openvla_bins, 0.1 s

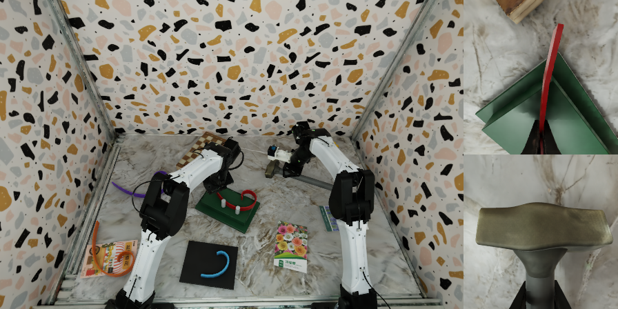R 220 74 1031, -27 54 80, 41 -68 60, 25. L -61 134 971, -12 54 83, 89 -31 33, 3. Camera 882, 4 -65 -76

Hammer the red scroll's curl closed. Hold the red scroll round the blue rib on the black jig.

126 127 126 128 125 124 0 130 119 123 128 128 128 0
